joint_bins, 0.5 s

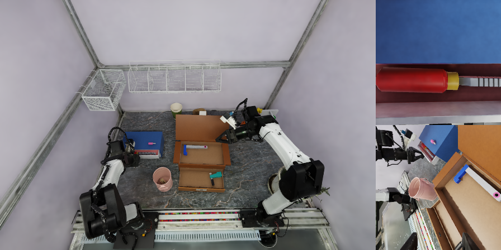R joints 10 93 85 -64 -57 -15, 310 -106 249, 3 86 -52, 58 -44 -69, 46. L joints 18 74 40 -28 10 16, 294 364 73, 49 -4 -87, -1 -100 4, 0. Camera -115 52 888, 63 0 -77, -1 -100 -1

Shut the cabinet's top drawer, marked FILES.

128 128 128 128 128 128 128 124 141 137 132 126 125 0
